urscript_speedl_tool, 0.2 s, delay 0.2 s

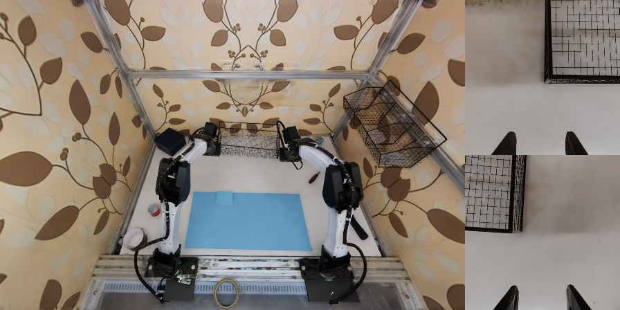R 281 786 625, 9 88 47, 100 -7 -6, 39. L -106 788 669, 7 86 50, 99 -3 -10, 40. Camera 880, 0 77 63, 100 0 0

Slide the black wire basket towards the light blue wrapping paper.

speedl(in_tool([0.054, -0.019, 0.035, 0.01, 0.16, 0.03]), a=5) # right
rq_move(147) # right
speedl(in_tool([0.050, 0.009, 0.038, -0.01, 0.12, 0.01]), a=5) # left
rq_move(146) # left
